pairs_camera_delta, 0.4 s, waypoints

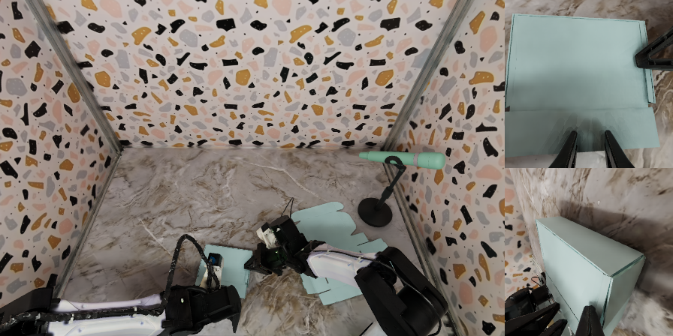R -12 294 809, -77 39 50, 64 53 56, 0. L -91 345 756, 19 12 97, 98 5 -20, 24. Camera 859, -1 -65 -76

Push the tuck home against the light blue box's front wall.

R: position x=+5 y=+9 z=+4 rotation rx=-1.7 ry=+1.8 rz=-0.8 | L: position x=+1 y=-1 z=-1 rotation rx=+1.1 ry=+1.2 rz=-1.6 grip=-1
